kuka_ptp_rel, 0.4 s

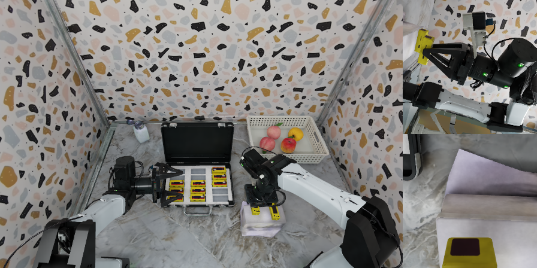R joints 34 89 69 -67 -2 32, 225 -143 116, 2 5 -100, 5 -100 -4, 24. L joints -3 78 32 17 80 -82, 257 124 197, 10 -99 -8, 35 -4 94, 94. Camera -126 47 873, 67 0 -74, 1 -100 0

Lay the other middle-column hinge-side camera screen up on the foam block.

R: PTP_REL {A1 0.00, A2 -0.02, A3 0.09, A4 -0.10, A5 -0.17, A6 0.19}
R: GRIP(14.0)
L: PTP_REL {A1 -0.09, A2 0.02, A3 0.02, A4 0.29, A5 -0.09, A6 -0.28}
L: GRIP(94.2)
